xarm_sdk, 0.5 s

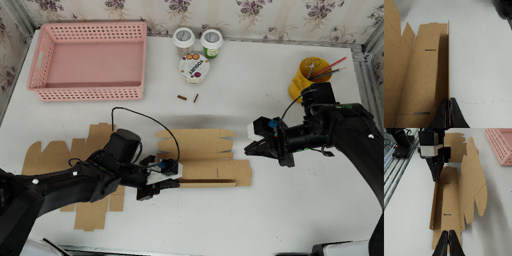R 255 -143 152, -1 82 -57, 100 0 -2, 0. L 208 41 45, -1 -82 -58, -100 0 1, 2. Camera -24 -2 842, 44 0 -90, -1 -100 0
right.set_servo_cartesian([254.8, -142.5, 151.7, -178.5, -55.0, 89.0])
right.set_gripper_position(0)
left.set_servo_cartesian([207.6, 41.0, 45.3, 179.1, -54.7, -89.4])
left.set_gripper_position(17)

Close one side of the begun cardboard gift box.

right.set_servo_cartesian([255.0, -142.5, 151.4, -178.6, -55.0, 89.1])
left.set_servo_cartesian([206.7, 42.2, 43.5, 178.8, -54.6, -89.0])
left.set_gripper_position(0)
